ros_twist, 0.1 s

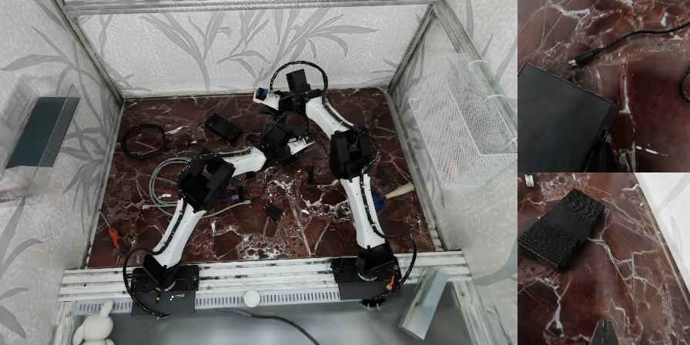R 566 -20 89, 30 73 -61, 95 -21 22, 0. L 439 -135 18, 48 -58 -66, -88 -35 -32, 0. Camera -144 20 939, 47 -1 -88, -4 -100 -1

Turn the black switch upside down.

right_twist: {linear: {x: 0.000, y: 0.000, z: 0.000}, angular: {x: 0.00, y: 0.00, z: 0.00}}
right_gripper: {position: 0.000}
left_twist: {linear: {x: -0.036, y: 0.036, z: 0.077}, angular: {x: 0.00, y: 0.00, z: 0.00}}
left_gripper: {position: 0.000}
